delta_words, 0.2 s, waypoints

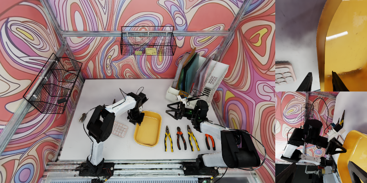R 186 689 415, -96 5 26, 8 99 12, 90. L -7 825 382, 11 98 -18, 95 -16 -26, 32. Camera 885, -1 78 63, 100 1 0

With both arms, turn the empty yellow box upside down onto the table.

R right 0 tipaway 0 open 1 L right 1 down 9 near 1 ccw 1 close 3
